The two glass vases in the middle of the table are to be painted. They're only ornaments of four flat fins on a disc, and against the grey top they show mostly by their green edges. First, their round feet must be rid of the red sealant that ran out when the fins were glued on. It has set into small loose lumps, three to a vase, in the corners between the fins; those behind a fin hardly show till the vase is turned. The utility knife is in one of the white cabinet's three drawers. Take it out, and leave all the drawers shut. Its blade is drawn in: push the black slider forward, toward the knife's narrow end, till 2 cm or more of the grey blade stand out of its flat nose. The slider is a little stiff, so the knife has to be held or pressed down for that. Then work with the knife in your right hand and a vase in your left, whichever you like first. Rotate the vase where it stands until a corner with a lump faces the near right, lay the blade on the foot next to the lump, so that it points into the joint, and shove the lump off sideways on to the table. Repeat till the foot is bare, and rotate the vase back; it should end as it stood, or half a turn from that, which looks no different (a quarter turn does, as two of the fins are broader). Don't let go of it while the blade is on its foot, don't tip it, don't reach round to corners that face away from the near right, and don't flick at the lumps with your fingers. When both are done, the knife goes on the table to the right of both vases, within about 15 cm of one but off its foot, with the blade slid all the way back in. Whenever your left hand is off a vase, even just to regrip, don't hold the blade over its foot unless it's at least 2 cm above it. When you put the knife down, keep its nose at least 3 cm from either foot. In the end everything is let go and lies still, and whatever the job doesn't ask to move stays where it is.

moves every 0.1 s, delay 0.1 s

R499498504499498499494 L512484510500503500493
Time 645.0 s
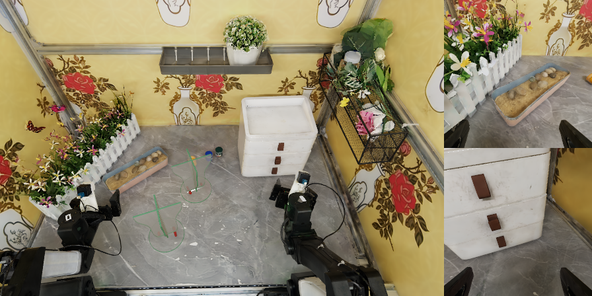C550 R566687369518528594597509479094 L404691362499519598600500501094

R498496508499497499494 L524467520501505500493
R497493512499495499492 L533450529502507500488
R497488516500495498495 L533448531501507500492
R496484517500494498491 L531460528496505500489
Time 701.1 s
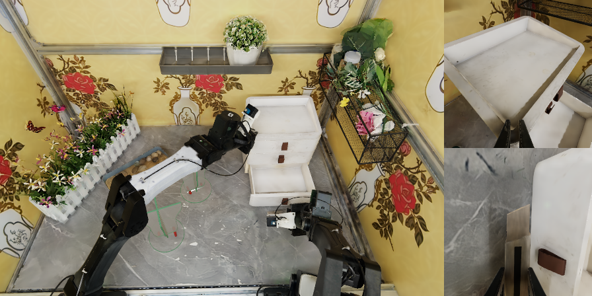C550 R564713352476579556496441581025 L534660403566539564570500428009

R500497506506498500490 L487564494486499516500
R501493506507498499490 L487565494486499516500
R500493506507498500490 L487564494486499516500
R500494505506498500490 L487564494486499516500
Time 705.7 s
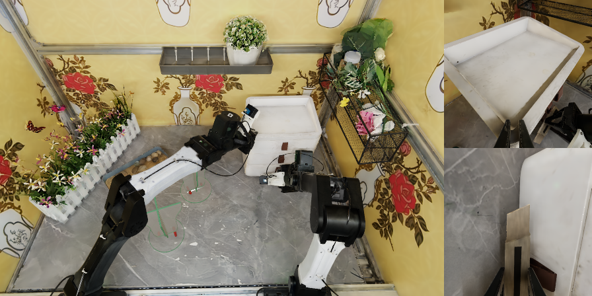C550 R562714394475577559495438578025 L534660403566539564570500428009

L487564494486499516500
L487565494485499516500
R500502499 L487564494485499516500
R500502499 L487564494485499516500
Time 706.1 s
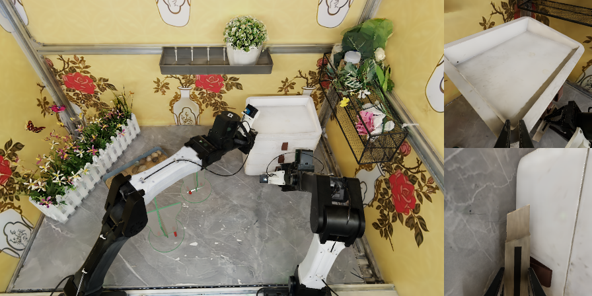C550 R562713395476576561495437577025 L534660403566539564570500428009

R500502499 L487564494485499516500
R500502499 L487564494486499516500
R500502499 L487564494485499516500
R500502499 L487564494486499516500
R499502499 L487564494486499516500
R499502498 L487564494485499516500
R499502498 L488564494485499516500
R499502498 L487564494485499516500
R500502498 L487564494485499516500
R500502498 L487564494486499516500
R499502498 L488564494486499516500
R500493477498500500490 L489545494490500511500
R500485455 L491525494495500506500
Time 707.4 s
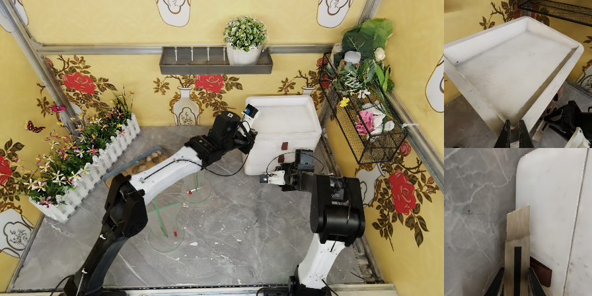C550 R562713395476576561495436577025 L534660403566539564570500428009

R496480438493505501490 L490507492498500502500
R493474434490509502490 L491489492502500498500
R490480436484514504490 L480482481502501499500
R487492432477517506490 L468474470503501499500
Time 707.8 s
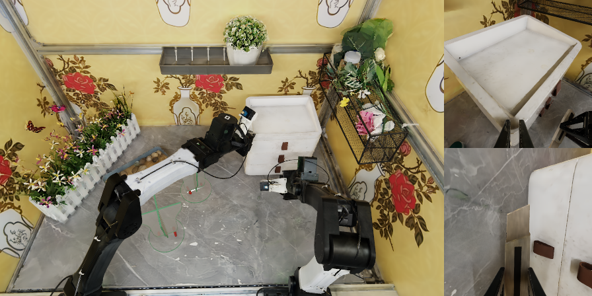C550 R561705381478576561498437577025 L531661400566539564570500428009

R484505426472519507490 L467479459507507503500
R486512422470521507490 L475473456514514504500
R487519419469522506490 L487482455521522508500
R489522419469523505490 L496498451523528512500
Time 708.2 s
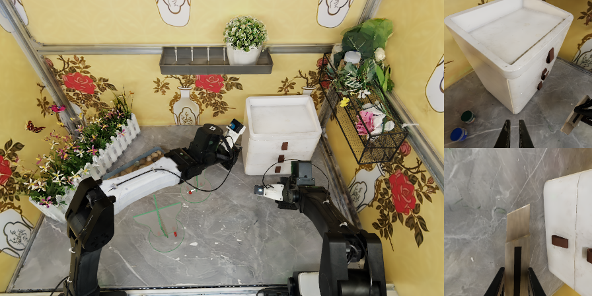C550 R555701365482584551512450586025 L519664387565546561566506425009

R489527419469523505490 L501510448525532516500
R491529420470524504490 L502514447525534518500
R494533429473521503490 L502508447526535517491
R497534439477519502490 L501503447527535516491
